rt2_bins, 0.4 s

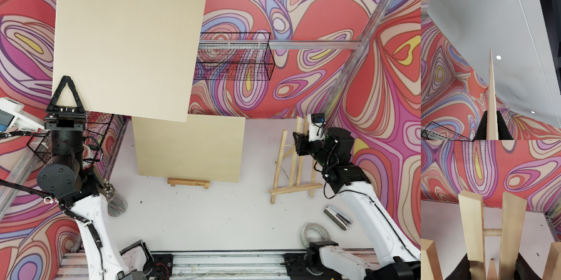R 373 -270 297, 93 13 -34, 14 -99 1, 44. L 231 354 627, 62 -14 77, -71 -50 49, 8. Camera -130 62 879, 64 0 -77, -1 -100 -1

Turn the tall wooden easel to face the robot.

0 119 130 128 129 128 121 255 128 128 128 128 128 128 255
